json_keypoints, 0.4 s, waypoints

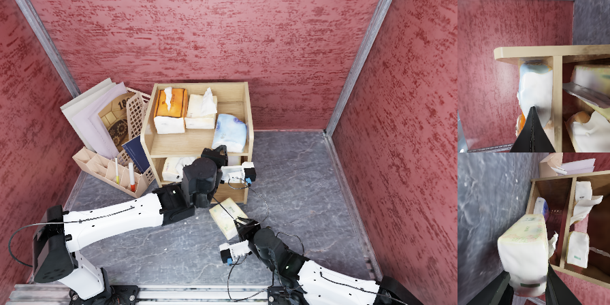R 207 -114 111, 75 55 -36, 29 22 93, 40. L 333 -65 354, 96 -28 -11, -10 4 -99, 0. Camera -139 -87 905, 64 1 -77, 1 -100 0
{"right": {"points": [116.9, -180.2, 154.6, 198.4, -120.1, 83.5, 215.6, -107.2, 139.2]}, "left": {"points": [218.6, -31.7, 366.4, 332.2, -64.6, 343.8, 334.2, -65.3, 363.7]}}

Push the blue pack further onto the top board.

{"right": {"points": [116.2, -180.0, 153.5, 199.4, -119.4, 86.1, 214.5, -108.1, 136.4]}, "left": {"points": [189.7, -29.8, 369.6, 303.5, -62.9, 348.2, 305.2, -63.7, 368.1]}}
